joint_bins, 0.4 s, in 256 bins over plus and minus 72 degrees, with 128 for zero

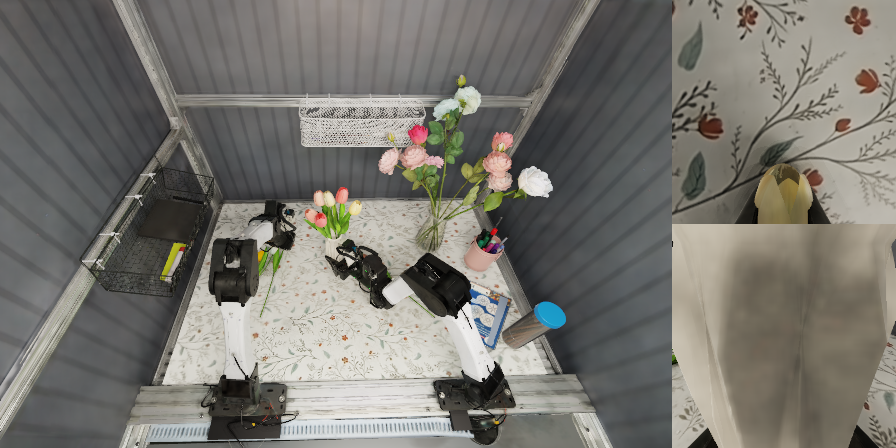R joints 39 133 59 68 -4 -1, 429 66 76, 72 69 -11, 69 -72 0, 61. L joints -4 128 94 -32 7 14, 515 250 19, 39 -14 -91, -34 -94 1, 22. Camera -110 74 887, 64 -1 -77, -2 -100 0

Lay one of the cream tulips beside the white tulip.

128 128 128 128 128 128 156 128 128 128 128 128 128 47
